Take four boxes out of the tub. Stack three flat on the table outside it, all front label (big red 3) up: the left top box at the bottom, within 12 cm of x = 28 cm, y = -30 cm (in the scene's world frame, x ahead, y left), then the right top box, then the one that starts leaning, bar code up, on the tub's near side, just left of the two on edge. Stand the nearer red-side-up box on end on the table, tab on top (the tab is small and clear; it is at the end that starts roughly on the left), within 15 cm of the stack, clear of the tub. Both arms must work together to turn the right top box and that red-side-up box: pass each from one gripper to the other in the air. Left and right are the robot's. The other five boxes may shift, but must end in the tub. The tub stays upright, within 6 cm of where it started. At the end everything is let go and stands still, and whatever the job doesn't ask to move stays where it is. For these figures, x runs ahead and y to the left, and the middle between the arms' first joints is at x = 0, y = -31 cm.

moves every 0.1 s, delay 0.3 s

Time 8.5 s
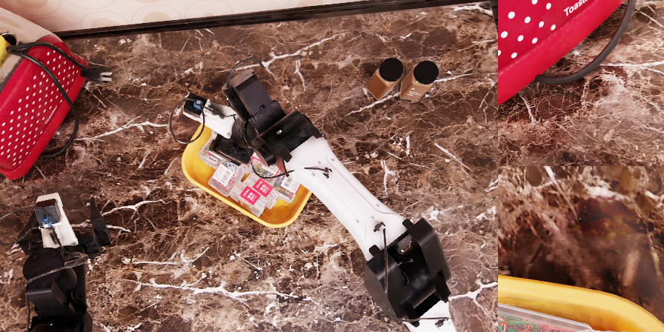C577 R483727316450583526538494592057 L414720280476545586597512521089

R506506496497501497500
R505506495497501497500
R504506496497501497500
R504505496498501498506
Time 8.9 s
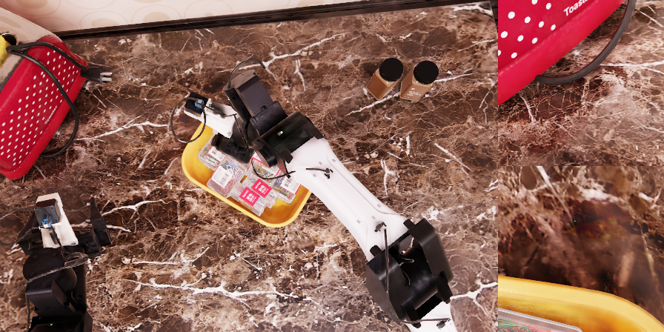C577 R483726317450582527540494592041 L414720280476545586597512521089

R504505496498500498500
R504505496
R503504497
R502504497
